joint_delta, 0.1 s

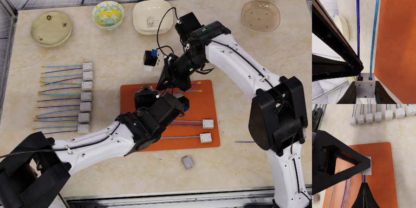R joints 29 133 115 -66 -45 -59, 359 29 105, -25 65 -71, 96 10 -25, 1. L joints -50 100 53 -8 -44 47, 342 72 93, 82 10 -56, -56 -5 -83, 24. Camera 6 12 853, 37 4 -93, 1 -100 -4

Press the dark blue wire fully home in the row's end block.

R500500500500500500513 L500500500500501500476
